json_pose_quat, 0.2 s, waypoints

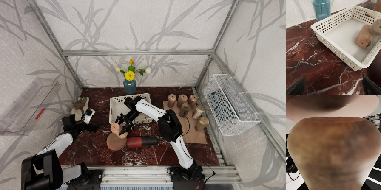R 212 103 202, -65 71 -25, -75 -65 11, 59. L 328 273 127, 69 -55 -48, -62 -78 1, 95. Camera -91 -45 878, 64 -1 -76, -4 -100 -1
{"right": {"position": [0.212, 0.103, 0.202], "rotation": [0.213, -0.704, 0.360, 0.574], "gripper": 0.059}, "left": {"position": [0.328, 0.273, 0.127], "rotation": [0.171, 0.812, -0.281, 0.482], "gripper": 0.095}}

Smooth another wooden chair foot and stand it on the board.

{"right": {"position": [0.209, 0.106, 0.231], "rotation": [0.253, -0.684, 0.325, 0.602], "gripper": 0.019}, "left": {"gripper": 0.094}}
